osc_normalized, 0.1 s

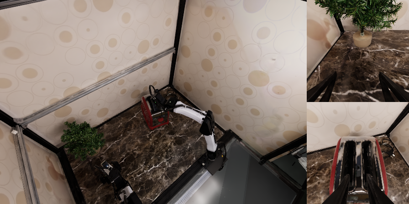R 514 -191 234, 68 -23 -70, -31 -95 1, 38. L 384 347 82, 87 21 -44, 18 -98 -11, 95. Camera 8 247 1133, 47 -38 -80, -62 -79 1

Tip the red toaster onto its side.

[0.024, -0.008, -0.049, 0.000, 0.000, 0.000, 0.19, 0.000, 0.000, 0.000, 0.000, 0.000, 0.000, -1.00]
